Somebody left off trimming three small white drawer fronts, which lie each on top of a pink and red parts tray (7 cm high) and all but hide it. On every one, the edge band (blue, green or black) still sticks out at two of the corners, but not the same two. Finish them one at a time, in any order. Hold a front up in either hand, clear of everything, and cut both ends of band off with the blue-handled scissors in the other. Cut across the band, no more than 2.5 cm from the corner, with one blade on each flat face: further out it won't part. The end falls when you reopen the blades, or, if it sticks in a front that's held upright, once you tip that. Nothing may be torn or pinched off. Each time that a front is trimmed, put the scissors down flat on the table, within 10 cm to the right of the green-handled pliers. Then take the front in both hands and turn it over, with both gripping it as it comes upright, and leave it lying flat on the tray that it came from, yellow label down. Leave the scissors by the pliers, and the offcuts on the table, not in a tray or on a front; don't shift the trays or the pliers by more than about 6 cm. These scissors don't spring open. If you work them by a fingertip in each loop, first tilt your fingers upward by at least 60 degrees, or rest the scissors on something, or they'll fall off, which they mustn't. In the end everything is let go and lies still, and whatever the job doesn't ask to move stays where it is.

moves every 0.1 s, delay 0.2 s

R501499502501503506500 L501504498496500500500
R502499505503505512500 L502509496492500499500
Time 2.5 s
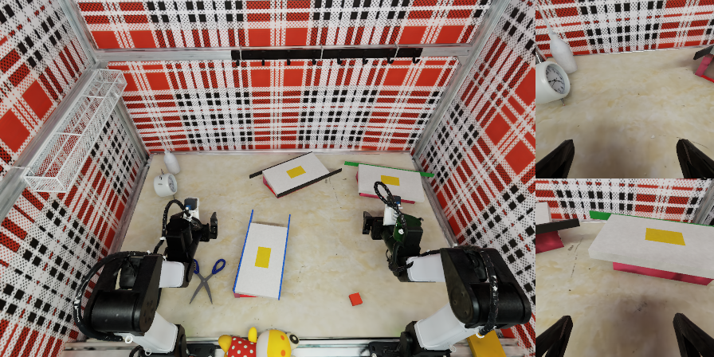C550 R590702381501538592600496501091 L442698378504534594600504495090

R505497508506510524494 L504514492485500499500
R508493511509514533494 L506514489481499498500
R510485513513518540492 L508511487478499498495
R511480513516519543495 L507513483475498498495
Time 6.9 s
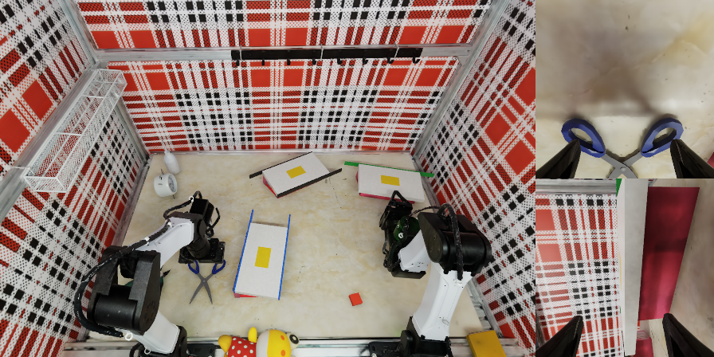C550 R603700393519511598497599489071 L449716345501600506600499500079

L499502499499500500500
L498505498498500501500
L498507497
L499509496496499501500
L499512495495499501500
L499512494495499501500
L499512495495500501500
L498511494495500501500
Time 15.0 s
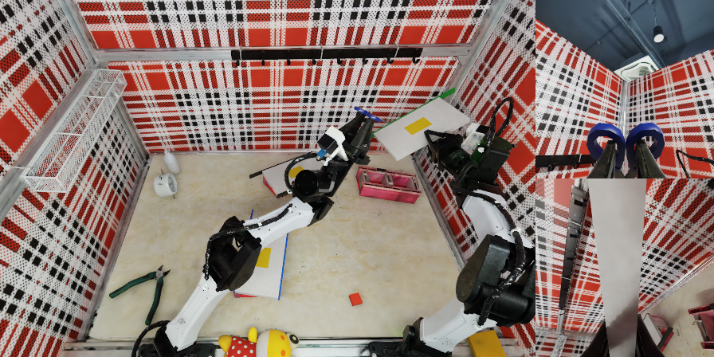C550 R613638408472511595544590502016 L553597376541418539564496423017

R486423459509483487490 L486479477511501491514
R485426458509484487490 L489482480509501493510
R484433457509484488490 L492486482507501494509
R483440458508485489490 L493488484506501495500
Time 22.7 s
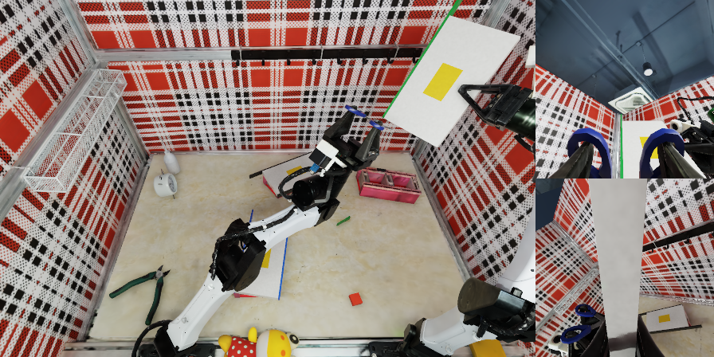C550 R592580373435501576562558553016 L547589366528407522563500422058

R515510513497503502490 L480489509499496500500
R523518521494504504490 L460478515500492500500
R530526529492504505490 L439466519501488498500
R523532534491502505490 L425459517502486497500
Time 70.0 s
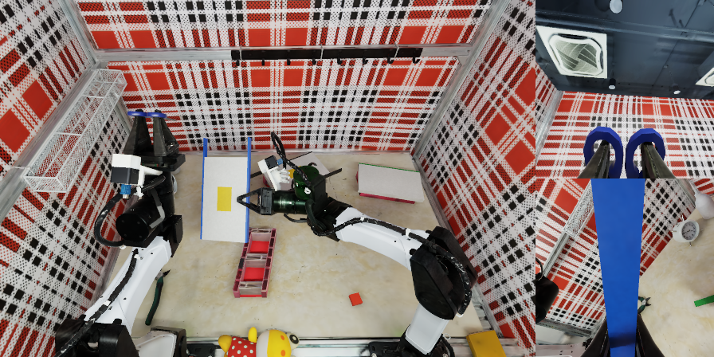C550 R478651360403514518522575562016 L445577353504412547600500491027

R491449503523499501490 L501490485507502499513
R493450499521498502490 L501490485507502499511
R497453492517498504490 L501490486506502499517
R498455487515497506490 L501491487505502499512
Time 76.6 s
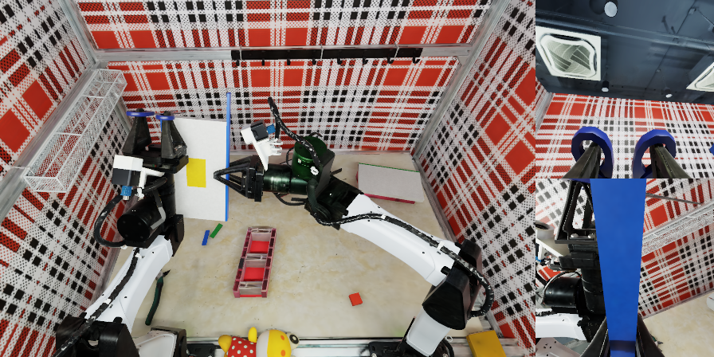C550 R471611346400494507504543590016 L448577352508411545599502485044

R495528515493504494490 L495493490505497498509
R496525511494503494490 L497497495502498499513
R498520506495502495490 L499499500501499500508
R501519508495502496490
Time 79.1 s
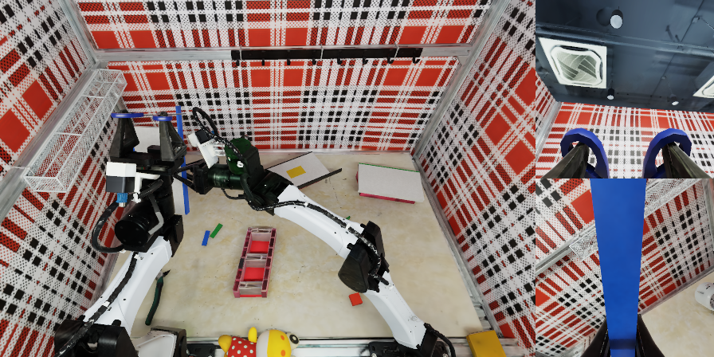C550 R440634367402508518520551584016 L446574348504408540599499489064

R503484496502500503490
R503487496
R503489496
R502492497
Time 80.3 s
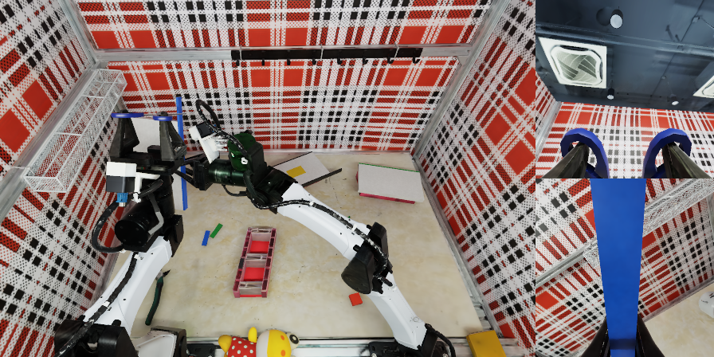C550 R441627365402504518517549585016 L446574348504408540599499489064

R498507502
R498506502
R498506502
R497504499
R497501497500499500490
R495495491501498501490
R494489487502497502490
R494484483503497503490
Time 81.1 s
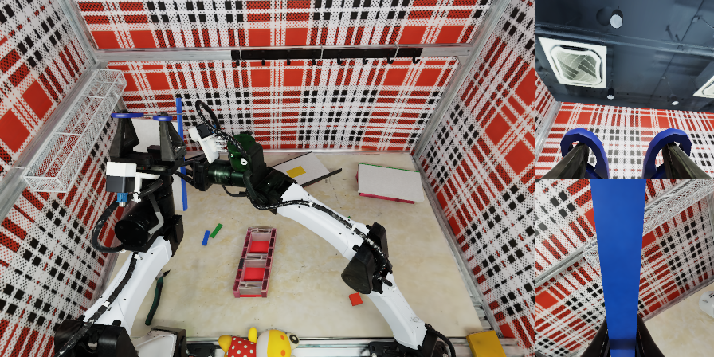C550 R441627365402504518517549585016 L446574348504408540599499489064

R494478482503497504490
R496474484504497505490
R499471486504498505490
R500476490503499504490 L500499499500500500493
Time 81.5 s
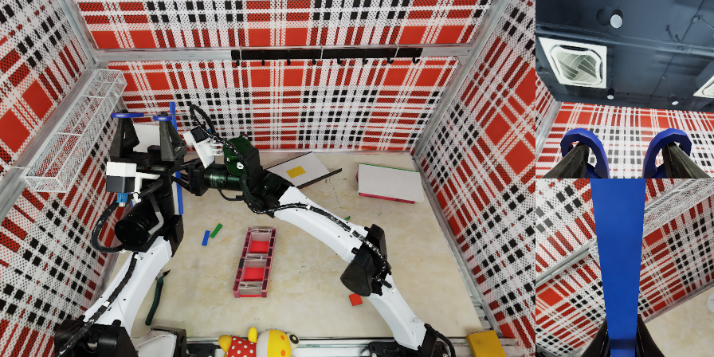C550 R439626360401503515514549586016 L446574348504408540599499489064

R500483492502499503490 L500500500500500500493
R501487494 L500500500500500500489
R501488495 L500500500500500500492
R501488495 L500500500500500500487
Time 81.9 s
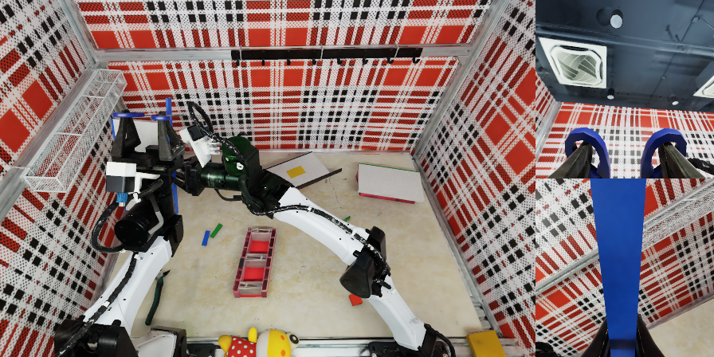C550 R438622358401500513512548587016 L446574348504408540599499489056

R501487496 L500500500500501500491
R501487495502499502490 L501500500499501500487
R501487495502499502490 L501500500499501500491
R501490496 L501500500500501500462
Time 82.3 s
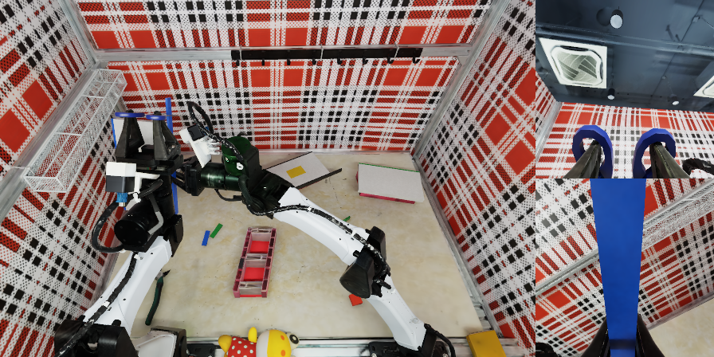C550 R438621357401500514512548587016 L446574348504408540599499489040

R500495497 L501501501499501500465
R499499497 L503503502498501501472
R499500497 L502503503498501501473
R499500498 L502503504498501501473
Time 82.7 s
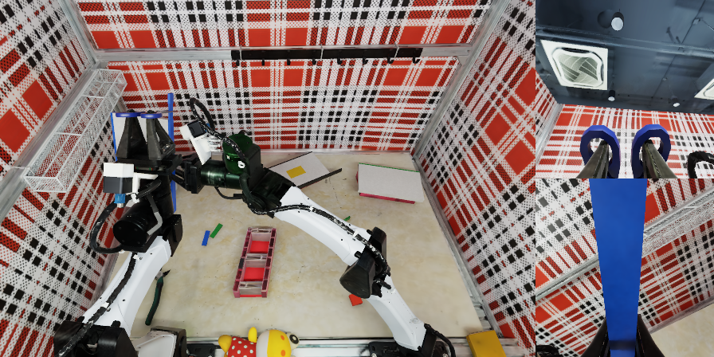C550 R439618357401498514511547587016 L445573347503408539599499490028

R498501499 L502504504
R498501499 L503504504
R499501499 L502503503
R499501499 L502503503
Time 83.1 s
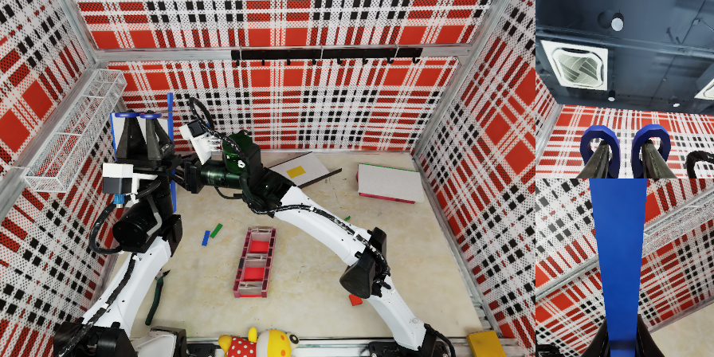C550 R439618357401498513511547587016 L445573347503408539599499490028

R499501499 L502503503
R499501499 L502503503
L502503503499500501514
L502503503499500501510
R499502499 L502503503499500501511
R500502502 L498499498
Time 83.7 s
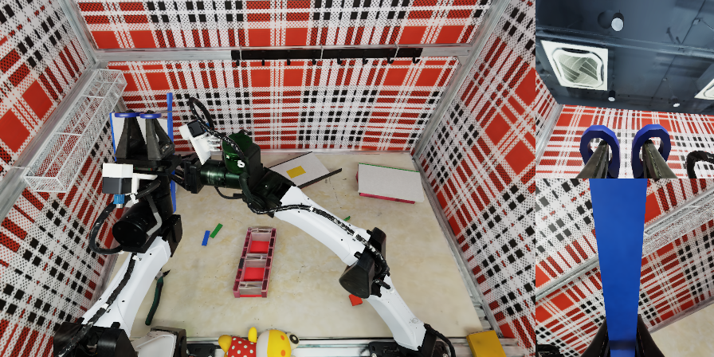C550 R439618356401498513510547588016 L446574348504408540599500489034

R502503507499503500490 L496496493503498498500
R502504509498504499490 L495495492504498497500
R502506509498503499490 L495495492504498497510
R502507508497503498490 L495496493503498497510
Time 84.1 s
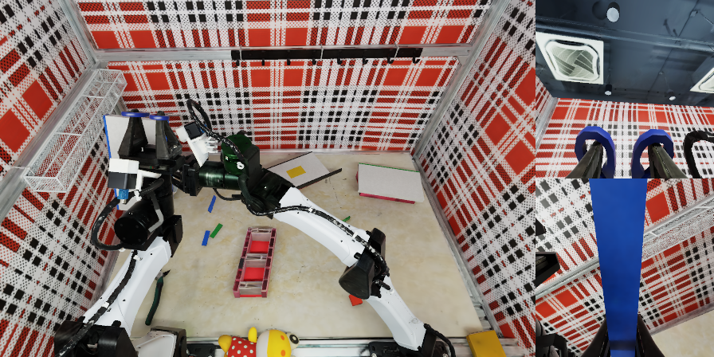C550 R438617354401496510507545589016 L447575350506410543599501488039

R502507509497503498490 L496496495502499498513
R501507507497503498490 L497497497501499499509
R501509507497502498490 L498498498501499500513
R501510508497502498490 L499498498501499500508
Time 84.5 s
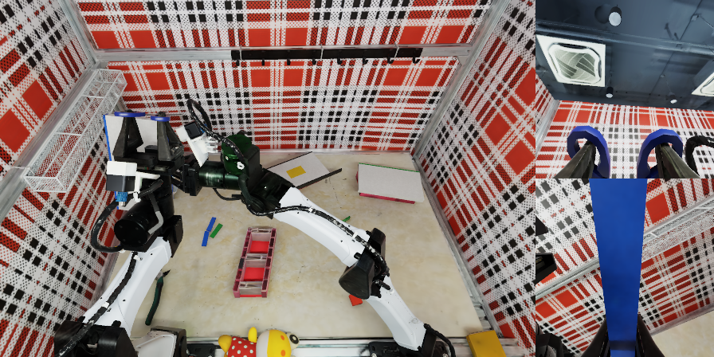C550 R438617354401496510507545589016 L446575349505409541599500488056

R502514511497502497490 L499498498
R503516514497503497490 L500498499
R504522521496504496490
R505526525496505495490
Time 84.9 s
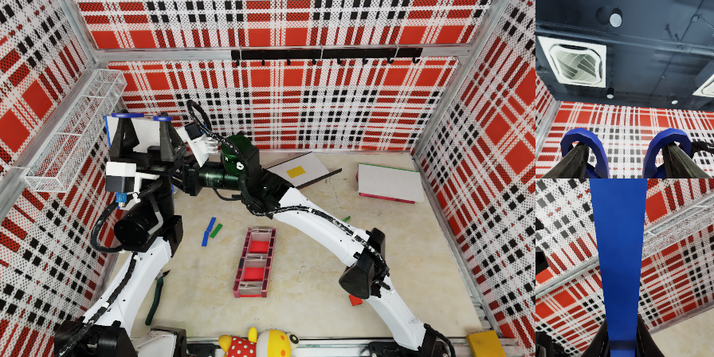C550 R438619356401498511509546589016 L446575348504409541599500489064

R505524526496505496490
R504525524496504496490
R502526520496503496490
R499527516496502495490
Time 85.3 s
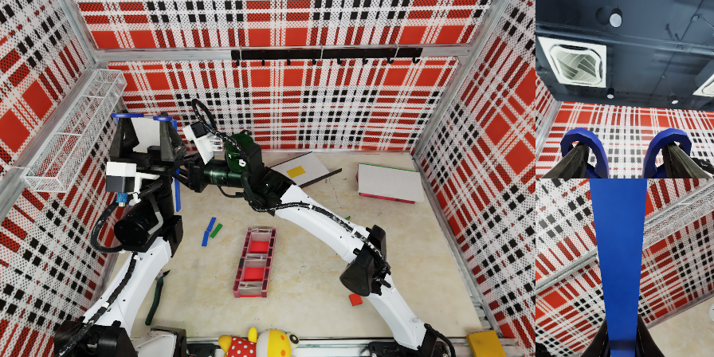C550 R440622361401500515513547587016 L446575348504409541599500489064

R497524511496501496490
R497520508496501497490
R498515505497500497490
R499512505497500498490
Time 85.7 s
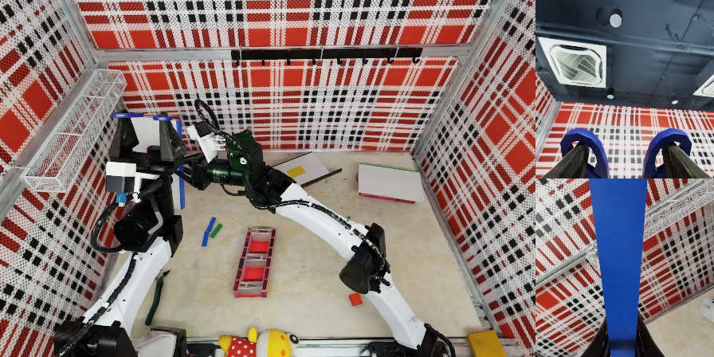C550 R440626365401502517516548587016 L446574348504409540599500489064

R499512504497500498490
R499512504497500498490
R499511504498500498490
R499511504
R499509503
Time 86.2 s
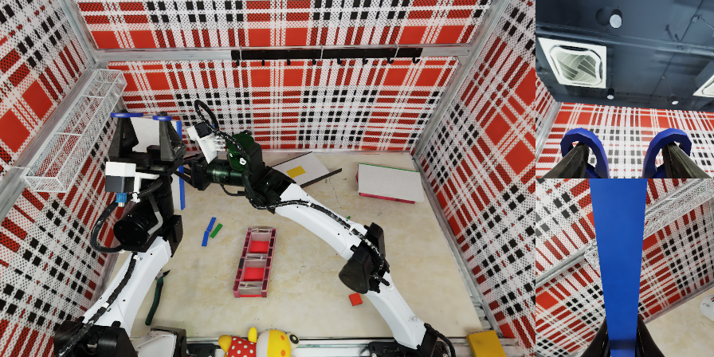C550 R440626365402503517516548586016 L446574348504408540599500489064

R499506501
R500503499
hold
hold
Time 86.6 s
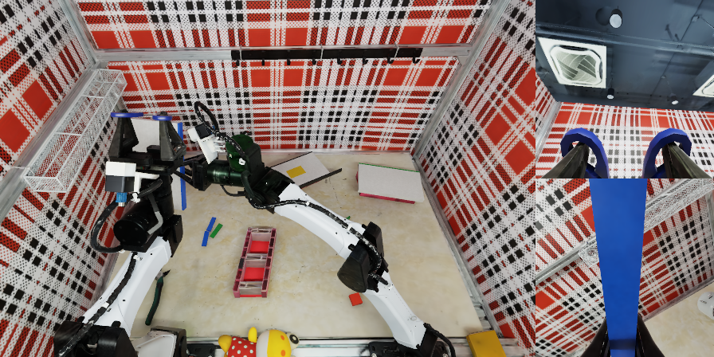C550 R440629366402504518517549585016 L446574348504409540599500489064

R501495498
R501493498
R501493498
R501493498
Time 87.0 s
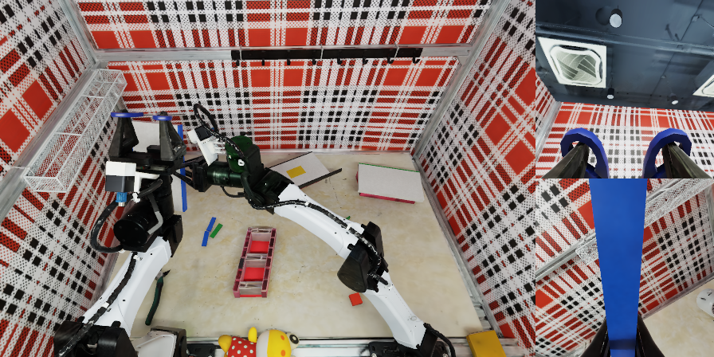C550 R440631367402506518518550585016 L446574348504409540599500489064

R501493498
R501493498
R501493498
R501493499
R501493499
R501493499
R501493499
R501494499
R501496499
R501498499
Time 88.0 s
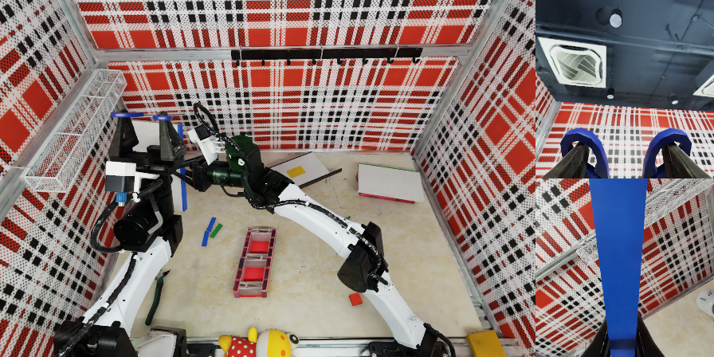C550 R440630367402505518518549585016 L446574348504409540599500489064

R501498500
hold
R506501502497499500490 L500500500500500500460
R511503505495499500490 L500500500500500500460
R522508511490497501490 L500500500500500500460
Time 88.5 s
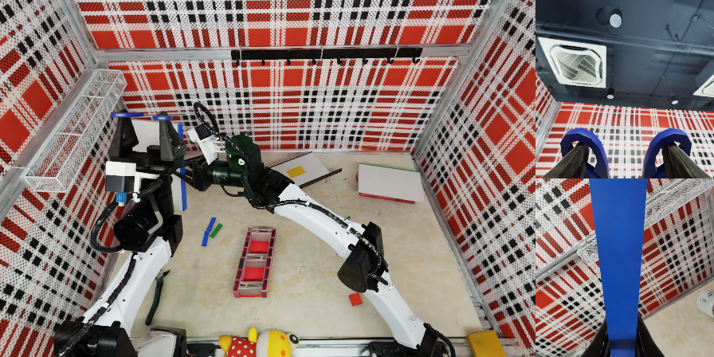C550 R440630366402505518518549585016 L446574348504409540599500489055

R533511516486496501490 L500500500500500500475
R542507518484495503490 L500500500500500500477
R545499516484494506490 L500500500500500500481
R546494509485493508490 L500507504495500501481
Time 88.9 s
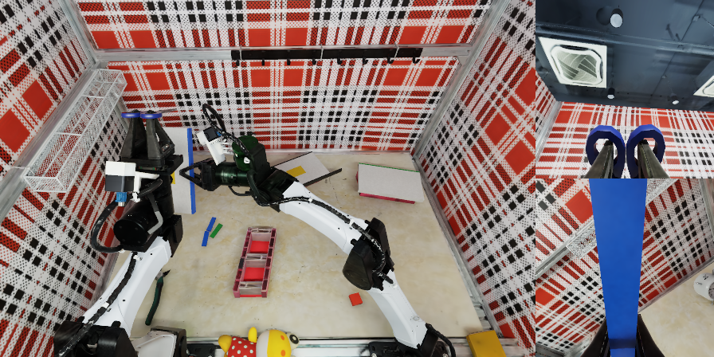C550 R446638371402511516519559578016 L446574348504409540599499489020

R545493503485491509490 L500514508490500502481
R547497500484491509490 L500530516481499504490
R549501499483490508490 L500545523473499506490
R552506500482491507490 L500559531466498507490
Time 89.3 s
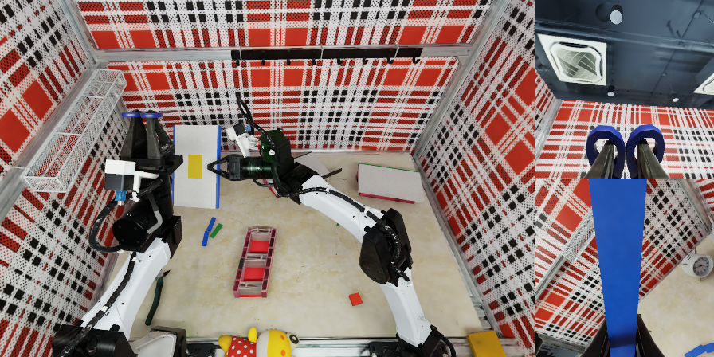C550 R460643379401511513517574565016 L446575348504410544599499489020

R554509500481491506490 L500566536463498508490
R555512498481492506490 L501573537461498509490
R554513496481492505490 L501578537461498509490
R554515493481492505490 L500582534461499509490
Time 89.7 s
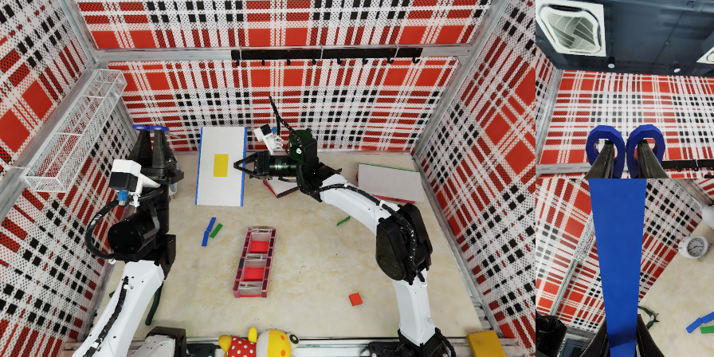C550 R477647384401508508511587549016 L445587353507426567600501491020

R554515492482492505490 L499584530461499509490
R555517490481493504490 L498585523462499509490
R555519490481493503490 L498584517463500508490
R555520489481493502490 L497584512464500508490
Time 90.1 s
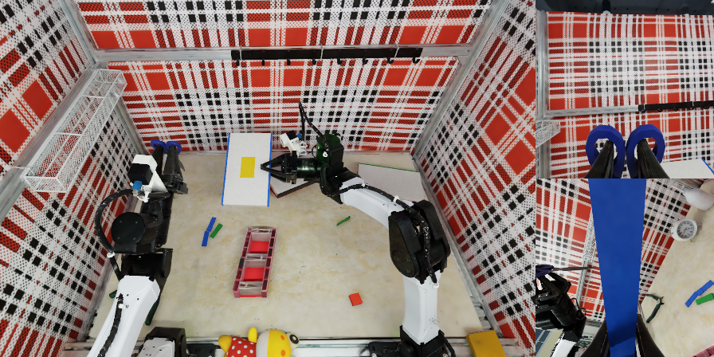C550 R495653386400504505506595531016 L444608362509457590600505492020

R555522488481494502490 L496584508464500507490
R549522486482494501490 L495584503464500507490
R543521485482495501490 L495583498464500507490
R531518485485495501490 L494579493465501506490
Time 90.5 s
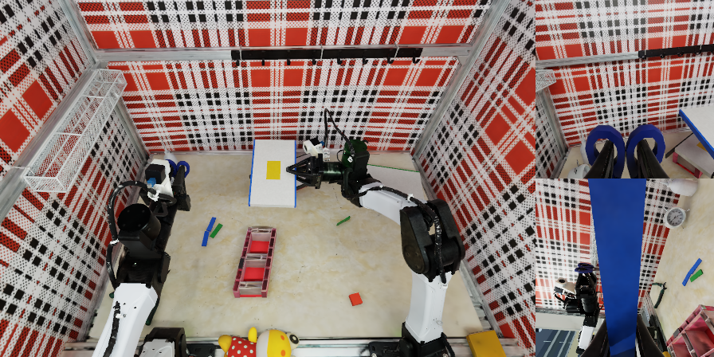C550 R513658387400502503502599514016 L443630366510492599599509491019

R523516485487495500490 L493575490466501506490
R513512487490496500490 L493570487467501505490
R507511488492496499490 L493566485468501505490
R504511490493497499490 L493559482469502505490
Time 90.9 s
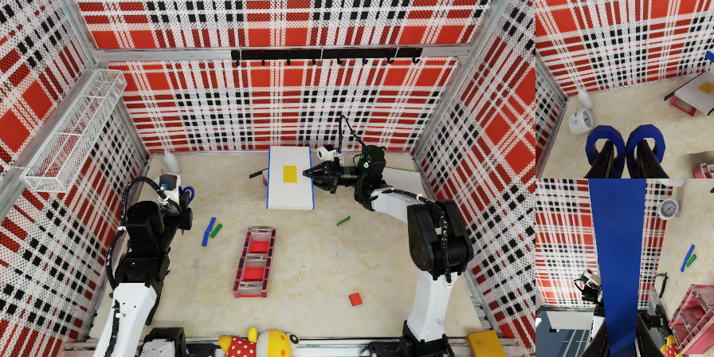C550 R524661386400500501500600504016 L441655364509531595599510488019

R503512491493498499490 L492554481470502505490
R503512492492499499490 L492552479470502504490
R503512493492499499490 L492552477469502503490
R502512495493500499490 L491551474469502503490
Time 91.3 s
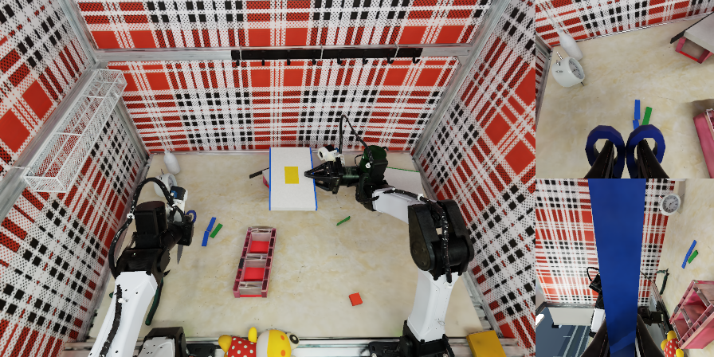C550 R524661385400500499500600504016 L439675358507563578598509484019

R502508498495500499490 L490550472469502503490
R501505499497500499490 L490547472471502503490
R501502500 L490545472472502503490
L491542476476502502490
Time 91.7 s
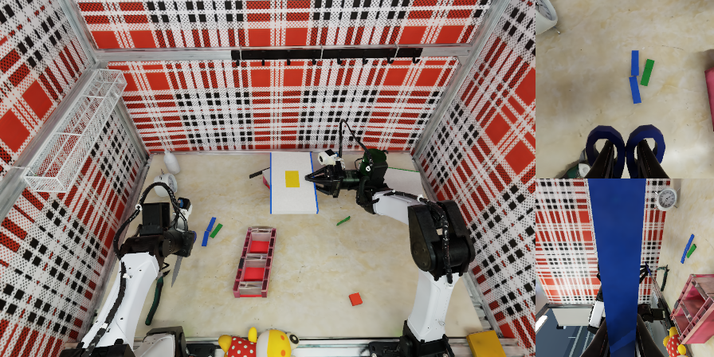C550 R525663384400500499500600499016 L437692350507585552598505479019

L491539479480502502490
L493536485486501502490
L494536488490501502490
L496536490494500501490
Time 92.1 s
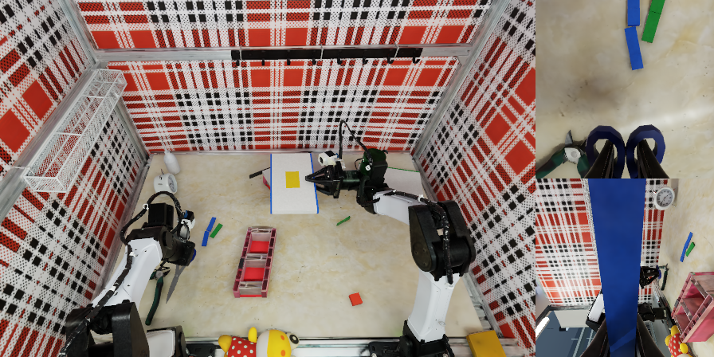C550 R525664384400501499501600497016 L435705344506596528597501476019

L496535492497500501490
L496529496
L496524499
L496520500
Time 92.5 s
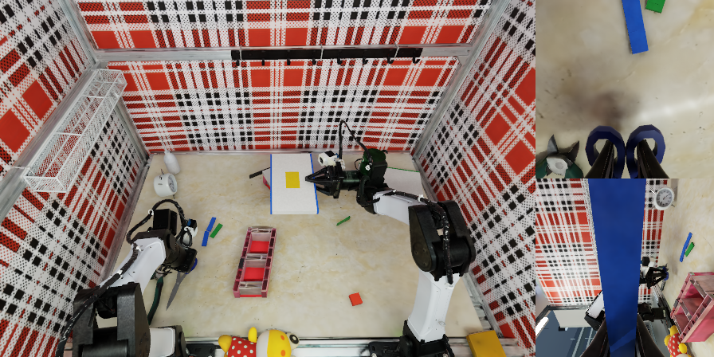C550 R525664384400501499501600497016 L435714341506597522597499475019

L497518498
L497514497
L497512495
L497510495498498500514
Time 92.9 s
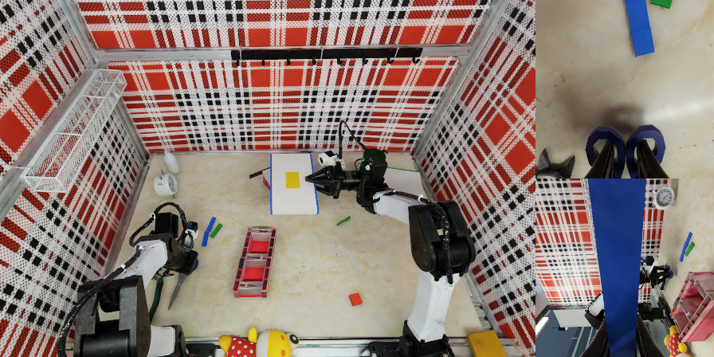C550 R525664384400501498501600498016 L434717342506597523597500475019

L497510493498498500508
L497510492497499500507
L497510492497499500500
L498509492497499500500
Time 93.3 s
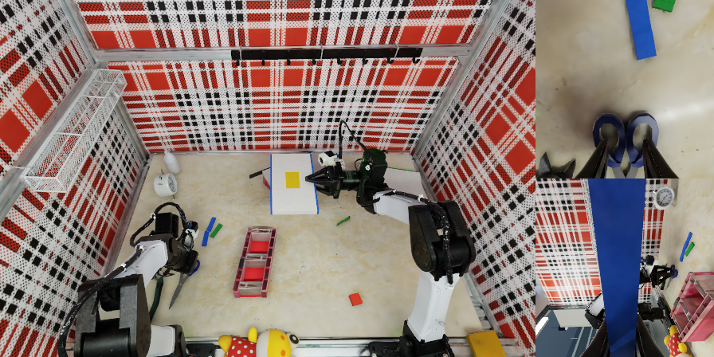C550 R525664384400501498501600498016 L434718343506597524597501475027

L499506495
L500502498
L500502498
L500501498
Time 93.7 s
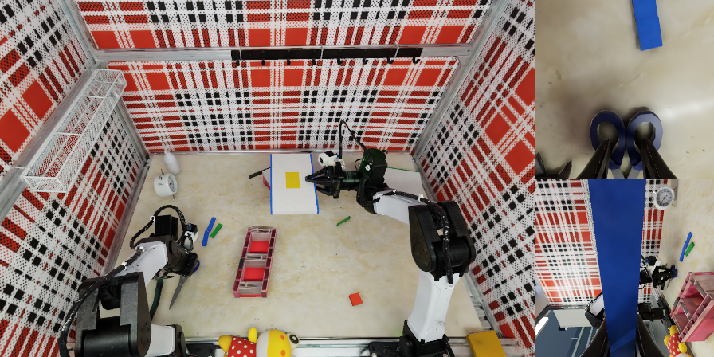C550 R525664384400501498501600498016 L434720341506597523597500476027

L499496497
L499492496
L499482493
L498473491
L499469493
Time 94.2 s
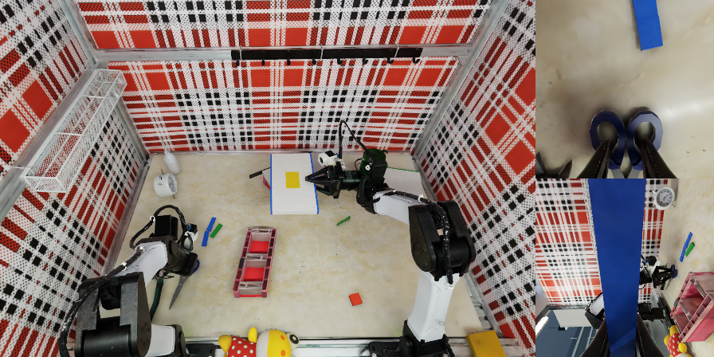C550 R525664384400501498501600498016 L434720341506597522597500476027

L499469498
L500478500
L500485500
L500489501
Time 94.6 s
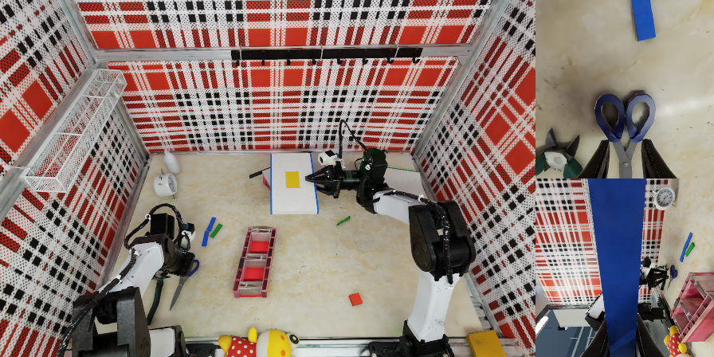C550 R525664384400501498501600498016 L433714338505598521597500476027

L500488504
L500488505
L500488506503500500500
L500489506503500500500
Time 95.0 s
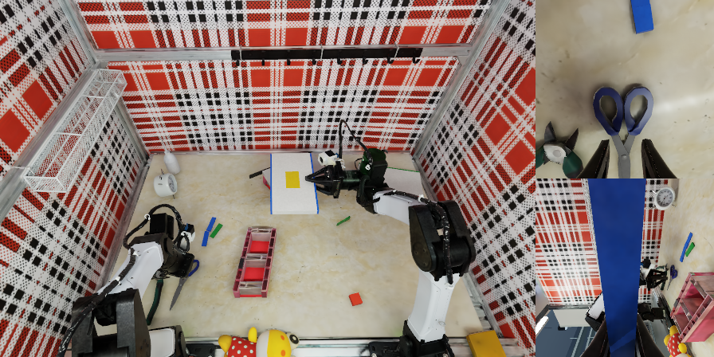C550 R525664384400501498501600498016 L433713337506598519597499476027

L500493504
L500497501
hold
hold
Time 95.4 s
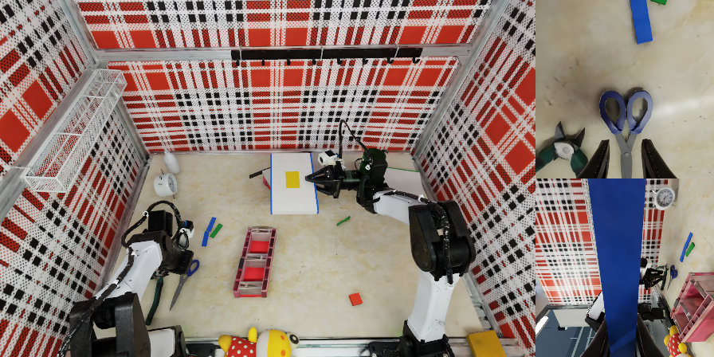C550 R525664384400501498501600498016 L433710338505597522597500476027

hold
hold
L510498506502499495500
L519497512504497490500
L535493523506493480508
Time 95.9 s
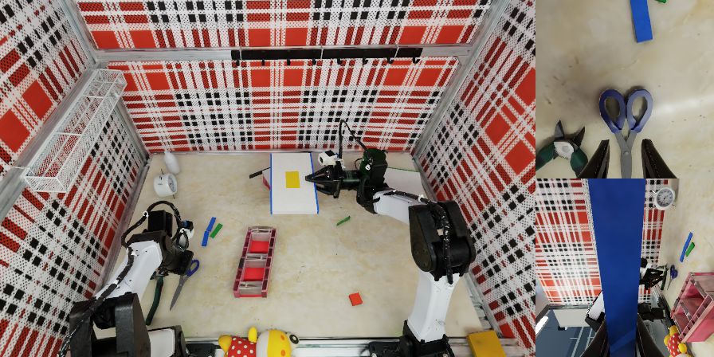C550 R525664384400501498501600498016 L433710338505598521597500476027

L548489532508490472508
L557485539508489466510
L560483540507488462506
L560479541506489460509
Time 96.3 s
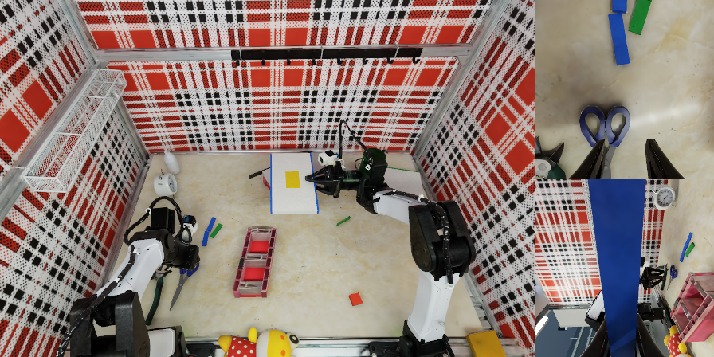C550 R525664384400501498501600498016 L441708343519594527597485482036

L560475541505489459506
L558469542504491458509
L557465541503493458506
L555460541502495457510
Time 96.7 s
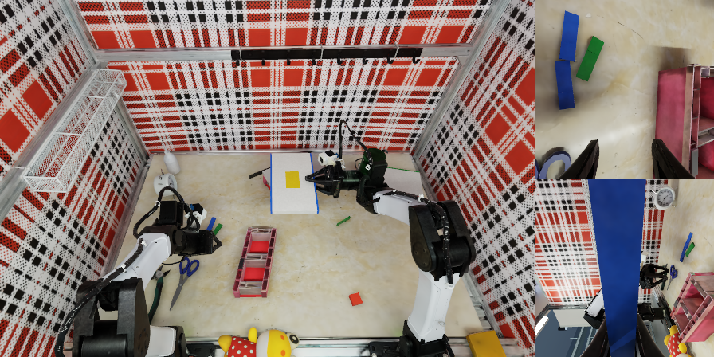C550 R525664384400501498501600498016 L456704354546581535588454491047

L554456539501498457507
L551451537500501457510
L549446535499504457507
L546442531498507459509
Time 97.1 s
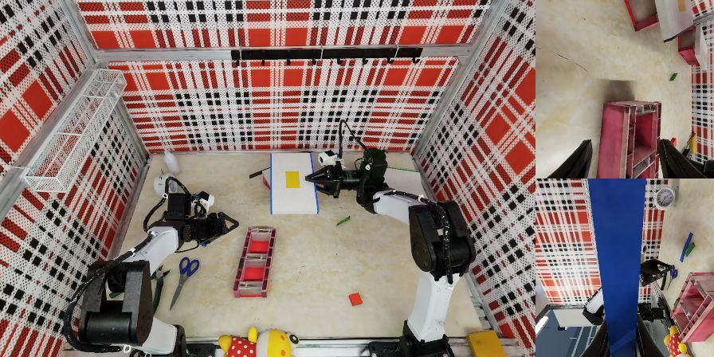C550 R525664384400501498501600498016 L470695365570559540565424498060

L545439528498511460505
L541438523497514464500
L537439519497516467500
L536446514497518473500
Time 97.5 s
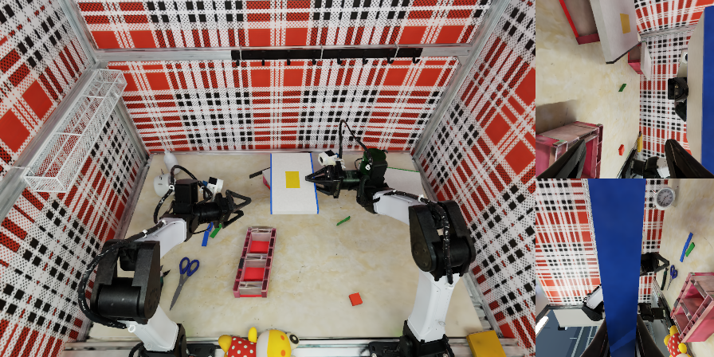C550 R525664384400501498501600498016 L482682376588530537532405501069

L535453509498520479500
L538466504499520485500
L540476500500520490500
L538488497500518494489
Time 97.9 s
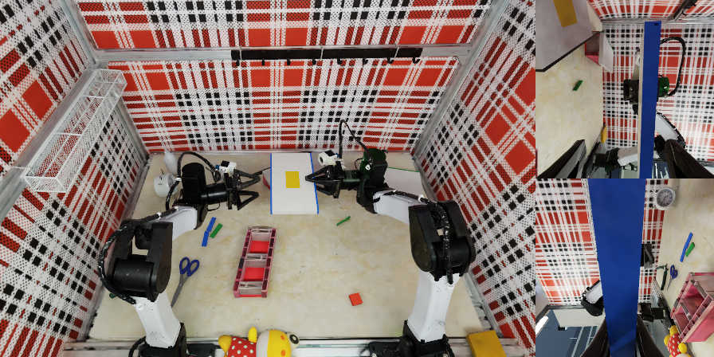C550 R525664384400501498501600498016 L491668383597508524507400502069

L535496496500516497489
L527500495500512498475
L522503496500509499481
L514505496500506499460
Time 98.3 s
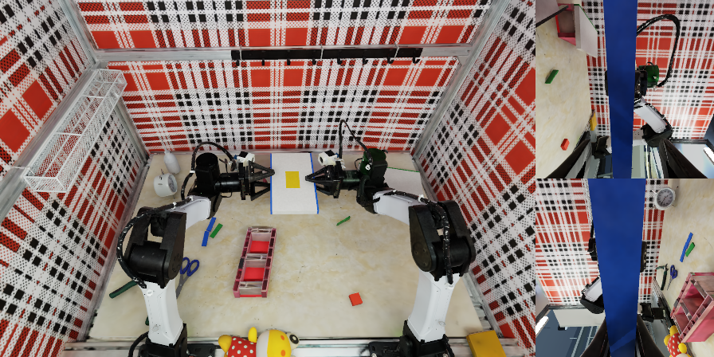C550 R525664384400501498501600498016 L502663384600501508501400502054

L510505497501504500460
L506505498501503500475
R499504500 L506504497501503500485
R499504500 L506504497500503500485
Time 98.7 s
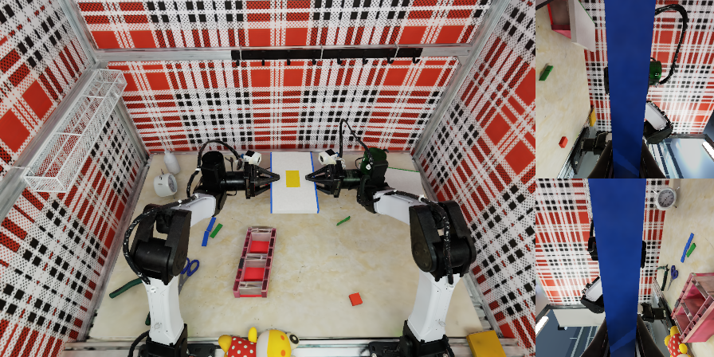C550 R525663384400501499501600498016 L505663384600501504501400502016

R499504500 L506504497500503500485
R499504500 L506504497
R499504499 L505504497
R499504499505500500490 L504503496506502500490
R500503500511500500490 L504503496512502500490
